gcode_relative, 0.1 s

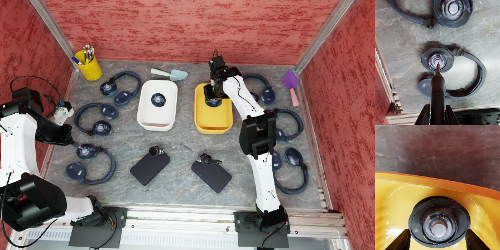R 523 -133 50, 27 6 -96, 19 -98 0, 57. L 240 412 170, 7 -4 -100, -11 -99 3, 16. Camera -26 -18 901, 43 0 -90, 3 -100 1

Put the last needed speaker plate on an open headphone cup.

T1 G91 G1 X0.0 Y0.0 Z0.0 A0.0 B0.0 C0.0 S58.7
T2 G91 G1 X-0.5 Y-0.4 Z-0.2 A0.0 B0.0 C0.0 S0.0
